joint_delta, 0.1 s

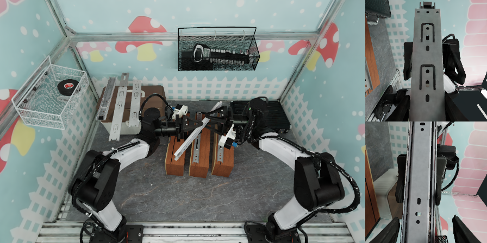R joints 15 95 61 31 -73 -97, 350 -48 289, 5 100 -2, -9 3 100, 68. L joints -26 96 57 42 63 -90, 324 -12 277, 4 -100 3, -4 3 100, 41. Camera -127 57 873, 63 -1 -78, 0 -100 1

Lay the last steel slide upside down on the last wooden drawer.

R499500494494500499502 L500499496514500500459
